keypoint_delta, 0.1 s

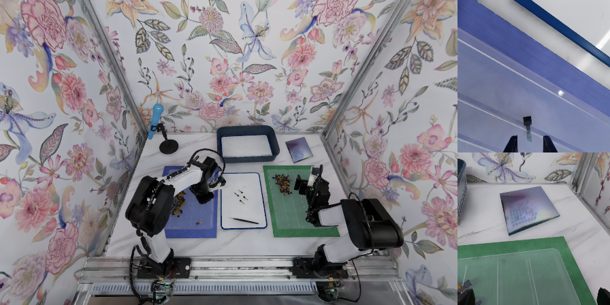R 398 783 503, 21 30 93, 98 -9 -19, 94. L -107 832 410, 0 100 -1, 54 -1 -84, 20. Camera 873, 1 76 64, 100 -1 0

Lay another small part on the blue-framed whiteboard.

R500500500 L500500501503500497498500505
